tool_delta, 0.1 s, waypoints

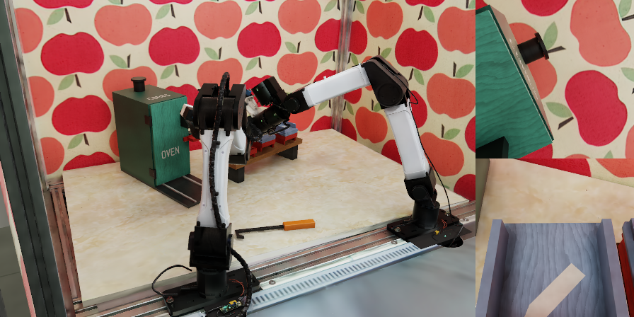R 21 478 1310, -56 59 59, 72 -1 69, 78. L -121 363 1220, -72 -24 65, 39 -91 10, 92. Camera 632, 0 40 92, 100 0 0

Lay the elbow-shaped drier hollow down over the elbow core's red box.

R493498514502496498490 L500500500500500500501
